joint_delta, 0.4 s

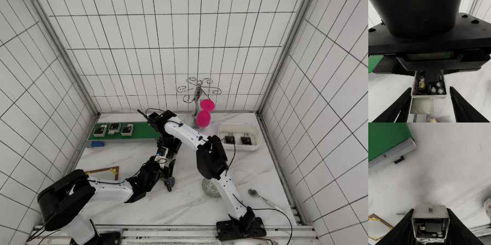R joints 39 132 126 -84 4 68, 354 -28 117, 6 -5 -100, -47 -88 2, 59. L joints -54 97 36 37 -25 -9, 309 -7 112, 82 -44 -37, -48 -88 -1, 70. Camera -135 -68 860, 67 -4 -74, -9 -100 -2

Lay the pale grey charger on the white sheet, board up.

R500498498502499499487 L506514509514506501474
